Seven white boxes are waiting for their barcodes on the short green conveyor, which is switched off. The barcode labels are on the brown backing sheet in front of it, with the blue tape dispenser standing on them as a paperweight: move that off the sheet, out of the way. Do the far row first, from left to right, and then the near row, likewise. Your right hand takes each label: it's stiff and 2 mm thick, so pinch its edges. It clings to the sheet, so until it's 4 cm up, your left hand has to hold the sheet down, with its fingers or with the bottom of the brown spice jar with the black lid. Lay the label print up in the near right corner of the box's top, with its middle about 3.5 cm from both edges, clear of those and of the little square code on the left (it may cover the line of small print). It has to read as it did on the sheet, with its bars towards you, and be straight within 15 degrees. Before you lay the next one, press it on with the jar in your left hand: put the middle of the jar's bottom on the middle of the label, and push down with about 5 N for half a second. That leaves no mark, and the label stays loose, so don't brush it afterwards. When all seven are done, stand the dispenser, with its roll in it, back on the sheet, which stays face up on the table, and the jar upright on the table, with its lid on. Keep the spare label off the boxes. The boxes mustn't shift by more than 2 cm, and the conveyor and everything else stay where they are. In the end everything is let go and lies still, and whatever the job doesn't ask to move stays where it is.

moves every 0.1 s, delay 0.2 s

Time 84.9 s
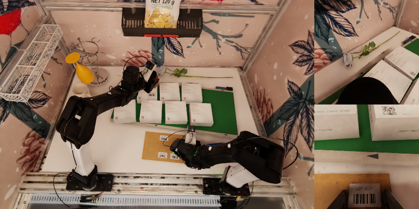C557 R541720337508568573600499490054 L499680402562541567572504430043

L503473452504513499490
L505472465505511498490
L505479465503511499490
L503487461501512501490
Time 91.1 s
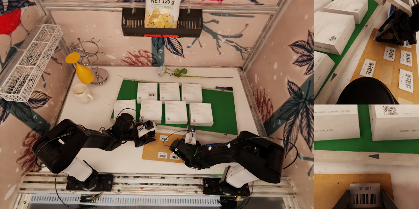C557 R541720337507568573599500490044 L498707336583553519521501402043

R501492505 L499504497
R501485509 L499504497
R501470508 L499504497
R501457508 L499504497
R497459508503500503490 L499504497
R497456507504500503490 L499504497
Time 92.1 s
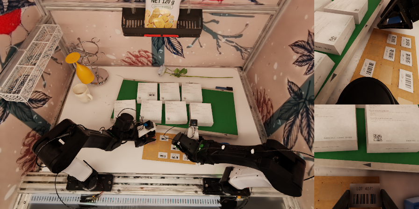C557 R543705338509571570600496492044 L498707336583552518521501402043

R503468507503501502490 L504490503503501498490
R501477506504500503490 L508479507506502495490
R498484505504500503490 L511473510508502494490
R495484507505500504490 L510465511508502494490
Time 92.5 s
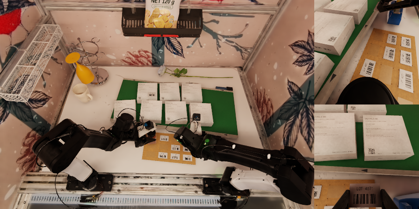C557 R545697339510571569599494491044 L498707336583552518521501402043

R494484508506501505490 L510459511508501494490
R493483509506501506490 L509454513509500493490
R493484509506501506490 L509451516511500492490
R494486508505501505490 L510450520513499491490
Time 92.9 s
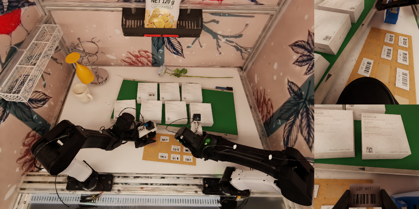C557 R545697338510572569599493492044 L499707333582555514519496402043

R495491505504501504490 L510451520514499491490
R498496503 L510452521514499491490
R500498502 L510451521514499491490
L511450522515499491490
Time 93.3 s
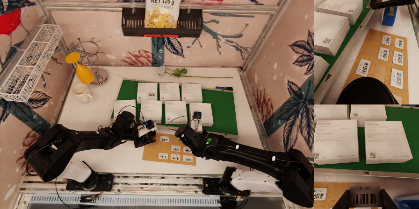C557 R543694340507570571600499491044 L498704333582556513519495402043

L511451521515499490490
L510454521515499490490
L510457521515499491490
L510458521515499490490
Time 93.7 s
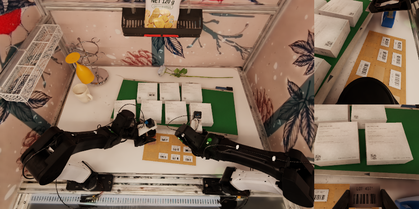C557 R543693340507569572600499491044 L499701333582556513519495402043

L511457522516499490490
L511456522516499490490
L510460521515499490490
L507471516512499493490
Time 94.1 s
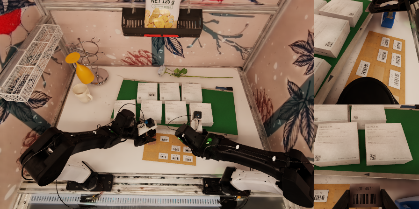C557 R543693340507569572600499491044 L499698334583554514519497402043

L504486510508499496490
L501496505504499499490
L500499504
L499501503
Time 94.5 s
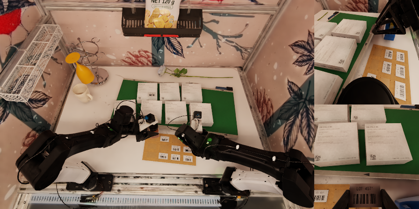C557 R543693340507569572600499491044 L502691337586547518518505402043

L499502502
L499502502
L499502501
L499502500
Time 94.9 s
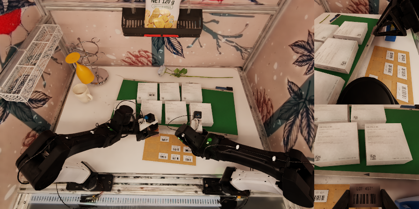C557 R543693340507569572600499491044 L502690338586546520519506402043

L499502500
L499502499
L499502499
L500502499
L500502499
L500502499
L500502499
L500502499
L500502499
hold
R496501513500499499490 L497490501499498500490
R492501527 L494478503498496501490
R485501539500497500490 L492467511498493500490
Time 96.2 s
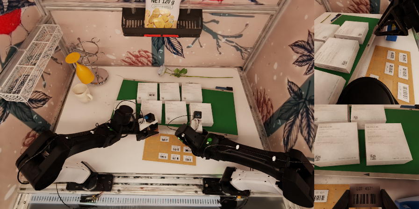C557 R544693341508569572600499490044 L502691338586547520520506402043

R476497545500494502490 L492459520499490500490
R470492549502492504490 L491463524498489500490
R472491538502492505490 L491479516495491501490
R472493538502492504490 L491491521494491502490
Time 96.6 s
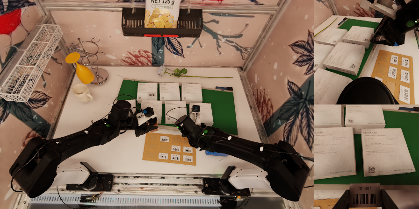C557 R543695353512570571599495488044 L500679344585546527527508404043

R472494539502492504490 L492496527495491502490
R472495547502493503490 L494496538496490501490
R475495538502494504490 L496497531497493501490
R475494538502493504490 L496499531497493500490
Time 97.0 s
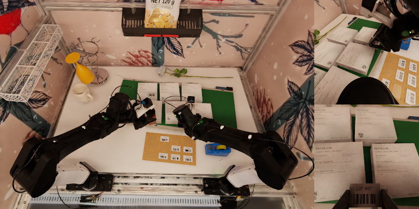C557 R539695364509569571600495491044 L498677352581548533535505406043

R475494540502493504490 L497498533497493500490
R474495547502493503490 L497497540497492500490
R477497538501494503490 L498497533497493500490
R476497537501494503490 L497497532498493500490
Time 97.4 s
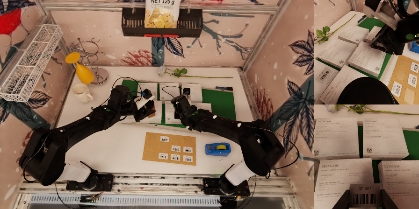C557 R535695375507569572600496493044 L497678363578550538542504409043

R476497539501493503490 L496498533497492500490
R474497546501493503490 L496499540497491500490
R479499537501494502490 L496500533497492500490
R481505530501494502490 L496500532497492500490
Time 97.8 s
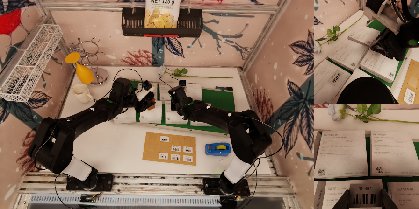C557 R531694387505569572600497496044 L496677374575551543548503412043

R482508523500494502490 L496499531497493500490
R482510523501495502490 L496499533497493500490
R483509522501495503490 L495499530497493500490
R485505518502496503490 L496501521497494500490
